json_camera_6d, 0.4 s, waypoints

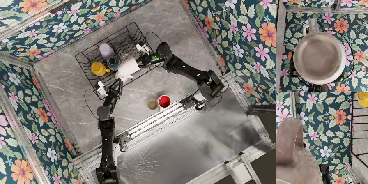R -21 -152 982, -95 30 5, 7 5 100, 7. L -97 -52 936, 43 -90 6, -1 -7 -100, 95. Camera 1216, 0 -5 -100
{"right": {"position": [-0.021, -0.152, 0.982], "rotation": [-0.297, -0.953, 0.064, 0.067, 0.046, 0.997], "gripper": 0.007}, "left": {"position": [-0.097, -0.052, 0.936], "rotation": [-0.905, -0.424, 0.036, -0.006, -0.072, -0.997], "gripper": 0.095}}

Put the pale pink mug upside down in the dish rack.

{"right": {"position": [-0.021, -0.152, 0.982], "rotation": [-0.296, -0.953, 0.065, 0.068, 0.047, 0.997], "gripper": 0.000}, "left": {"position": [-0.077, -0.094, 0.944], "rotation": [-0.905, -0.424, 0.028, -0.021, -0.021, -1.000], "gripper": 0.095}}
